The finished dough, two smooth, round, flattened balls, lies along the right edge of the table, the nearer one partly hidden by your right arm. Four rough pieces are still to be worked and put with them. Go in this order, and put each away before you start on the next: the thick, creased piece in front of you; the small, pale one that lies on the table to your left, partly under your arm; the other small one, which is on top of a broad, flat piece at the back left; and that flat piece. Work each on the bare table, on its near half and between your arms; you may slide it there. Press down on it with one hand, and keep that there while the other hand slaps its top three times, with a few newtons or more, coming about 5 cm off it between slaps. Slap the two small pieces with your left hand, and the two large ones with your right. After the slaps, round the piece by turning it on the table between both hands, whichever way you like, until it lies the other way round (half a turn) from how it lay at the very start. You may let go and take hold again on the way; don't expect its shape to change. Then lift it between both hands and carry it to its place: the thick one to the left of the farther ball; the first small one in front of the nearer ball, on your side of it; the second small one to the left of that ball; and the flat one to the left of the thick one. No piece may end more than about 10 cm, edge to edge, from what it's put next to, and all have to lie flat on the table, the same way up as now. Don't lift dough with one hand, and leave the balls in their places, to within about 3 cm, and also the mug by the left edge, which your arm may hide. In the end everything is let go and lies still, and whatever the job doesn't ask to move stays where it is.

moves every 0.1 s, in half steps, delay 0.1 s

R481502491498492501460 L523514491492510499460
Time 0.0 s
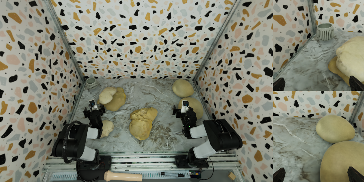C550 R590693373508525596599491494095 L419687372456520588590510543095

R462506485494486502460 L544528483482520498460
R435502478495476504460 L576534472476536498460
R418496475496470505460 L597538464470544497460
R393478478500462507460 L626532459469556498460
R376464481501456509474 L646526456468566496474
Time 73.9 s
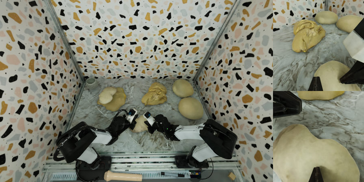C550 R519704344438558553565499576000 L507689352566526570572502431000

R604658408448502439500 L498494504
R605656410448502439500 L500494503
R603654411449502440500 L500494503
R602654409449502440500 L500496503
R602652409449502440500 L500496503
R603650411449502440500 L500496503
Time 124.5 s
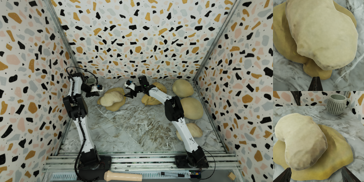C550 R479693408410542514513494599076 L427697397552584513503513401000

L518496484495504494500
L518496484495504494500
L516496484494504495500
L514496485495504496500
L512494489
L507496493
L502496496
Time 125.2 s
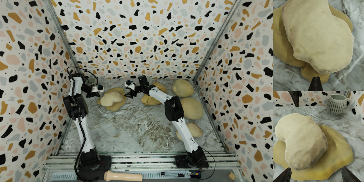C550 R479693408410542514512494599076 L429697395554583510502511401000

L499496498
L497494500
L498494501
L498494501
L497496502
L497496502
L498496501
L498496501
L497496502
L498496501
L498496501
L498496501
L498496501
L498496501
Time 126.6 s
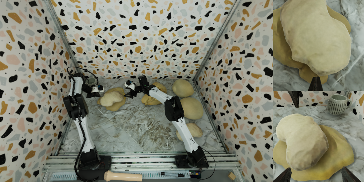C550 R478693407410542513512495599076 L430697395555583509501510400000

hold
hold
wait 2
R492506479502484499500 L474496492503492508540
R483514456503468500500 L449494480504484516540
R484522460506466501500 L460506482503486515540
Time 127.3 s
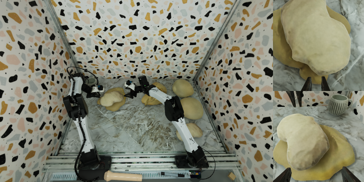C550 R478693407410542511510495599076 L430696394554583510502510401027

R485530472507470503500 L469522498502490513537
R488544484508476504500 L485558511499496508530
R489550491511480505500 L495588511494498505512
R493552493508484504500 L498598504491500504500
R495550496508488504500 L500598503490500503500
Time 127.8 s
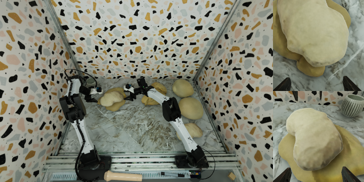C550 R476699403408540499496492600076 L426698392550585515505514401076

R497534500506492505500 L500584500488500501500
R497520502505494504500 L500574497487500499500
R498508501504496502500 L501556494490500500500
R497506500 L500542493490500500500
L500538493490500500500
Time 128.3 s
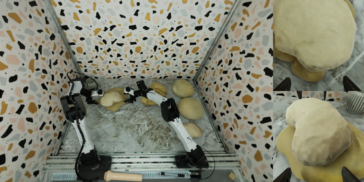C550 R476707403408540496492491599076 L426705392550585514505513401076

L498534494490500500500
L498534494490500500500
L499534496490500500500
L499534496490500500500
L499534496490500500500
L499532496492500499500
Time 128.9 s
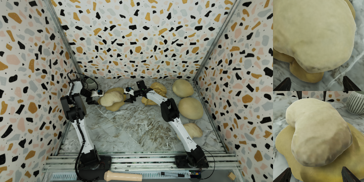C550 R475706403408539496491489599076 L426706392550585513505512401076

L499522496493500500500
L499508498
hold
hold
hold
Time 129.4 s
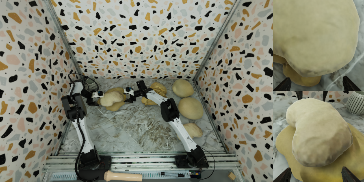C550 R475706403408539496491489599076 L426710391550586510505509401076

hold
hold
R485498503499508498500 L518500494501510502500
R469498508498516497500 L534502493500520503500
R463496507500518497500 L539502492500522503500
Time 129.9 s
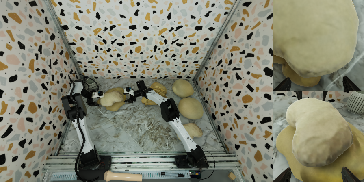C550 R475707403408539496492490599076 L426710391550586509504508400076

R459498505502516496500 L537500493500518503500
R467498502503512498500 L525502494500512500500
R474500502503510498500 L524504495500510497500
R470500489503504500500 L538500497500510490500
R465502479503498500500 L550496501501510484500
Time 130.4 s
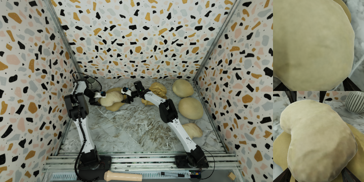C550 R470707402409541500496492600076 L431710391549587505497508400076

R454494460504490505500 L566490502504512478500
R442484443503482510500 L580484504505512472500
R445482444503484510500 L577484501505512472500
R447482447503484508500 L574484501503512473500
R449482446503484508500 L575484498502510472500
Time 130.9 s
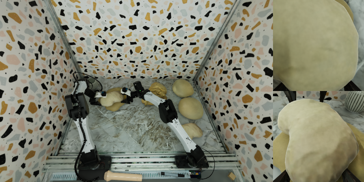C550 R469707402409541501497492600076 L431710392549587506496509400076

R449482446504484509500 L574484496502510472500
R449482446504484509500 L572484497502510472500
R450482447504484509500 L571484496502510472500
R449482446504484509500 L571484496500510473500
R449482446504484509500 L571484496500510473500
R443480442505480511495 L575482495499510471495
R438476438504478512495 L581478493499508468495
R433424438514474522495 L582466498502508469495
R427370437523470532495 L584452501507508468495
R426342435529468536495 L585436505509508469495
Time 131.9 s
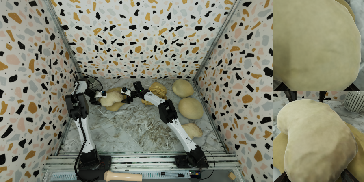C550 R469707402409541501498493600073 L432710392549587506496510401074

R424316432533466543495 L586420510512508469495
R427314429531466539509 L585412508512508469509
R427312427527466537500 L586404507511510467495
R429302425528466539495 L586400507514510468495
R431294424530466538495 L588396506514508468495
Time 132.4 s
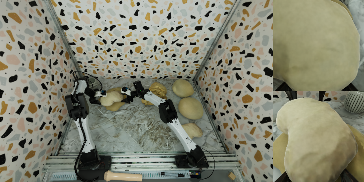C550 R469707402409541501497493600072 L431708392548587506496509400071

R431294424530466538495 L587404508515510467495
R429288425531466539495 L587404511517510468495
R427288427534466540495 L587408514519510469495
R429296425534466540495 L587418514518510467509
R428304424534466540509 L587426511518510467500
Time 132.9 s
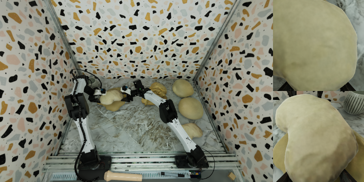C550 R470704402409541500498495600068 L431703392548587505496508400066

R427304427535466541500 L587426514518510467500
R427304427535466541500 L587426514518510467495
R427304427535466541500 L587426514518510467495
R427304427535466541500 L587426514518510467500
R426304425535466541500 L587428514518510467500
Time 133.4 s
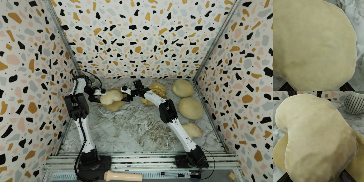C550 R470704402409542500498495600067 L431703392548587505496508400064

R426304425535466541500 L588428513518510467500
R437314422535466539500 L593434512518506467500
R446326418533464535500 L596442510519504464500
R461328415533462533500 L606442503520502463500
R472322417533462533500 L612432501524500461500
R485314407532458531500 L624418494527496458500
R496314399531456529500 L633412490527494456500
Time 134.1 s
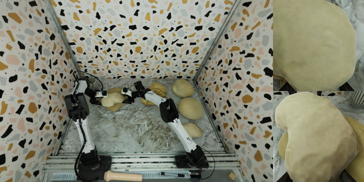C550 R473707399411546497495497600068 L435706388549587503499505400063

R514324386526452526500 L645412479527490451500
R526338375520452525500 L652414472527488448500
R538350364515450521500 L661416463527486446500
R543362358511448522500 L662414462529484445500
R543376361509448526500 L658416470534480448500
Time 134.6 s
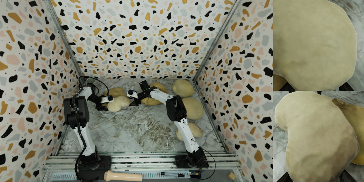C550 R488703388417554488486500599068 L451705373554584506508502400063

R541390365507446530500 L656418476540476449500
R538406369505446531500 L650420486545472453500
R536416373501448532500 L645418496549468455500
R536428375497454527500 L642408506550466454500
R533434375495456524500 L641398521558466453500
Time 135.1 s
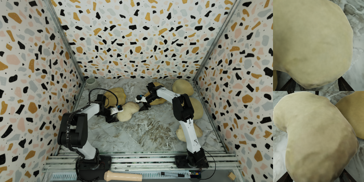C550 R505703375423558474467500594067 L473706354558580518526502404062

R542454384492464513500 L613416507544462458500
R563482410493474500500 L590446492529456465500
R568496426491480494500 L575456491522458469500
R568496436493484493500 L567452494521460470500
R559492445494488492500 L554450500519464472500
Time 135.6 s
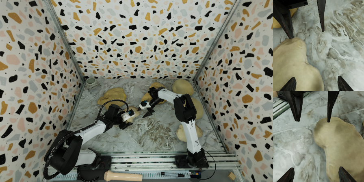C550 R510701359426552457449499586067 L496699345566566537540511409061

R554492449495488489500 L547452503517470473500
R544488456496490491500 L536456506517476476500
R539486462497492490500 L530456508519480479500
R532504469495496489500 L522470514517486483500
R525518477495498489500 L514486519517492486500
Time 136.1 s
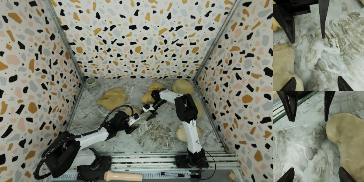C550 R516703355429552452444501583067 L504699340565562544550509414061

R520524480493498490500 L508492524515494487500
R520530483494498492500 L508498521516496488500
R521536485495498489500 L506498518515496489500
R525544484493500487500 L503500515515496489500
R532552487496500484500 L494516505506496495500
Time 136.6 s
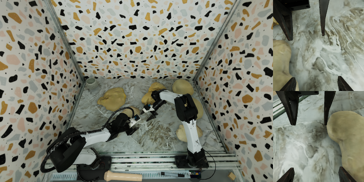C550 R516705355429552453444499583067 L505705340564564544551508414061

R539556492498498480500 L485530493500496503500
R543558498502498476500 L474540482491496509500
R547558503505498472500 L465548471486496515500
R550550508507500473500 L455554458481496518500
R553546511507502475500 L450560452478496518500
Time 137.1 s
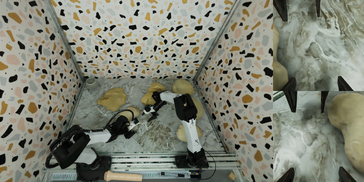C550 R520713358433559456444498583067 L500714335558573537550504414061

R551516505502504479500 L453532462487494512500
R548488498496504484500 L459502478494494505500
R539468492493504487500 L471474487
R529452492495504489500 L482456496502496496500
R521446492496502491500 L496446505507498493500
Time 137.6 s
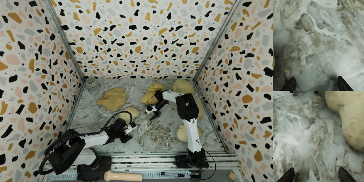C550 R525715362435565460446498584067 L493719328551581530551500414061

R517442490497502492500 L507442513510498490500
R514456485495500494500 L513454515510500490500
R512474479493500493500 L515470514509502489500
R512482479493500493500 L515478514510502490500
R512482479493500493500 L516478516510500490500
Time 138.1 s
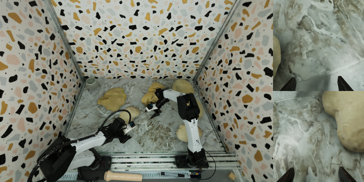C550 R525711363435565461447497585067 L492714326551581529551499414061

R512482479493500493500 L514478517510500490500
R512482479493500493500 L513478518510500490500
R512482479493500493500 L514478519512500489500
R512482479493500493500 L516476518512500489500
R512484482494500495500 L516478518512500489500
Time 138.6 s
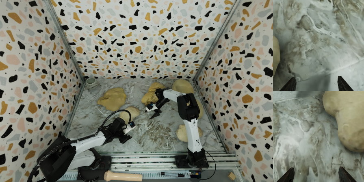C550 R525711363435565460447498585067 L492714326551581529551499414061

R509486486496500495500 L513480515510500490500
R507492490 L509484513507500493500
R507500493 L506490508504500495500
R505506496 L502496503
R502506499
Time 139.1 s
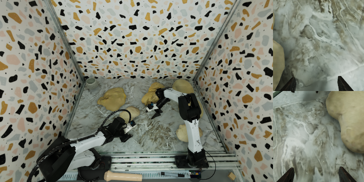C550 R526708361436565459447501585067 L494711328554577532550500414061

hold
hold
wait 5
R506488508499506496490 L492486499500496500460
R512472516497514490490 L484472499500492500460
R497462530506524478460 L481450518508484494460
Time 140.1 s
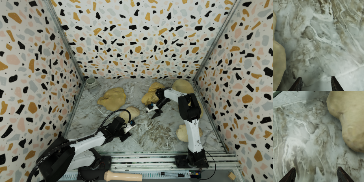C550 R527708361437566459448503585060 L494710329555576533551501414032

R477454544515532469460 L484438539515478489479
R453456551524548465460 L483448562522468482493
R434468552527562463480 L482460577524464478500
R418468554530582473495 L480460591530458473500
R411462562534600485500 L477460598533456471500
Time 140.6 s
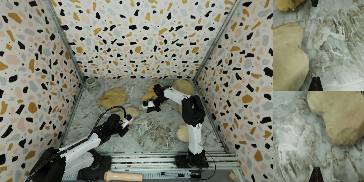C550 R522702364444580479470504595000 L491699338557565550563504423000

R410450567536608509500 L477454598534458468500
R408436571538610529500 L478446600537460466500
R412432569535606549500 L481444593537464466500
R413428568532600561500 L482446584538466468500
R420428560526588567500 L485446578535470470500
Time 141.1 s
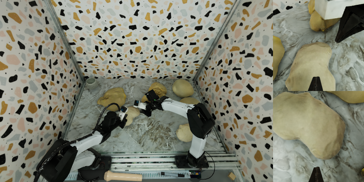C550 R510700364446582520526493596000 L487692356552545573580504440000

R425424554524578571500 L484446573533474471500
R436440548521560564500 L486452562530478476500
R445458540518548556500 L490456551526482481500
R455462537517532544500 L493474532519488486500
R463472531516520533500 L492492520513490491500
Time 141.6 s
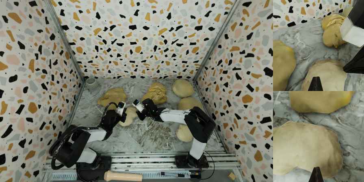C550 R503702364442568545562501579000 L485689367547530583587501451000

R471470531516510523500 L495494514508494494500
R477466529517504517500 L496492508505496496500
R479466525515502514500 L496490505505496496500
R479468522515502514500 L496492505505496496500
R478468521517502513500 L498492504505496496500
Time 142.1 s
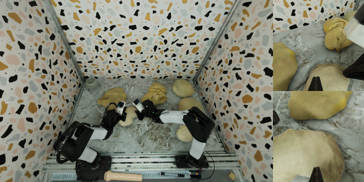C550 R501701365440564548565504576000 L484689368546527584588500452000

R479468522517502513500 L498492504503496498500
R479470522517502513500 L497494502
R479470522514502512500 L497496502
R480472520514502512500 L498496501
R483478514511500509500
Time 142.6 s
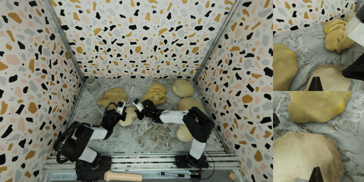C550 R501700366439562550566503575000 L484688369545526585588500453000

R485482513509500509500
R489486508506500505500
R492490506
R495492504
R497494502
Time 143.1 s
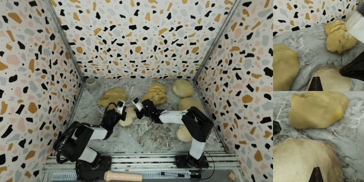C550 R499698368438557553566503575000 L484687369545525586589500454000

R498496501
R498496501
R498496501
R498496501
hold
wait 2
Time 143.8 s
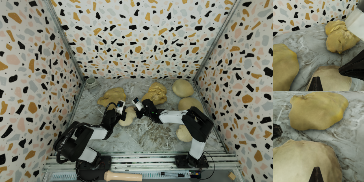C550 R499697368437557553566503575000 L484687369545525586589500454000

hold
R498518497 L501496492503502500500
R496534495500498500500 L502490482504502499500
R495544494 L499494478
R499548491499498498500 L502494479503502500500
R513562481493498490500 L500500490
R526574474487498485500 L499504496498500501500
R548604458476500473500 L499506498
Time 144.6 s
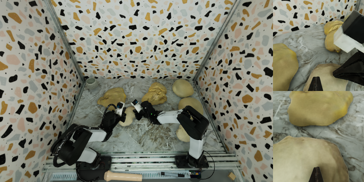C550 R497703368437558552565503576000 L484687366545524586588500453000

R570636440464500460500 L499506498
R592668419453500448500 L499506498
R616700397442502436500 L500506497
R615694400444502437500 L500506497
R613692401446502438500 L500506497
R613690401446500438500 L500506497
R613690401446500438500 L500506497
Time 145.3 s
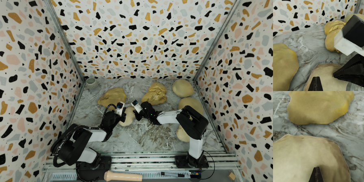C550 R497704367437558552565503576000 L483687367545524586589500454000

R613690401443502438500 L500504497
R613690401444502437500 L500504497
R613690401444502437500
R613690401446500438500
R613690401443502438500
